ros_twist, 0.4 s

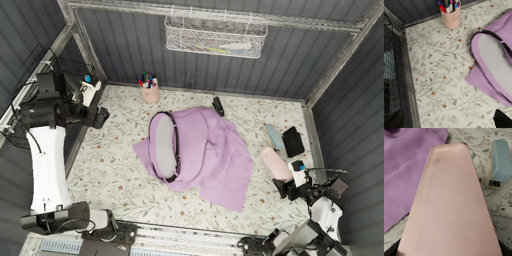R 254 -354 114, 70 43 -58, 51 -86 -2, 82. L 323 357 357, 63 -7 -77, -26 -96 -13, 87. Camera -97 4 971, 53 3 -85, 10 -100 3

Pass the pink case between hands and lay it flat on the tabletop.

right_twist: {linear: {x: -0.029, y: -0.100, z: -0.099}, angular: {x: 0.03, y: 0.01, z: -0.38}}
right_gripper: {position: 0.076}
left_twist: {linear: {x: -0.009, y: 0.148, z: 0.010}, angular: {x: 0.08, y: 0.05, z: 0.38}}
left_gripper: {position: 0.088}
